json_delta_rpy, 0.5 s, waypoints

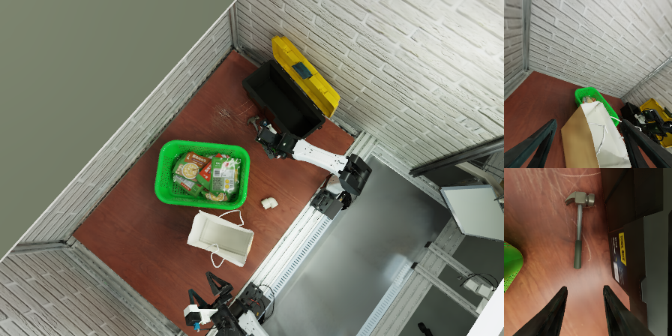R 307 -292 113, 27 -18 -95, -36 -93 7, 47. L 185 258 393, 95 -23 -21, -11 -87 47, 88. Camera 171 26 1443, 11 -14 -98, -78 -62 0

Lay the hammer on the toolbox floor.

{"right": {"position": {"x": 21.5, "y": 10.2, "z": -28.1}, "rotation": {"roll": 0.5, "pitch": -7.6, "yaw": -3.0}}, "left": {"position": {"x": -0.1, "y": 0.0, "z": 0.1}}}
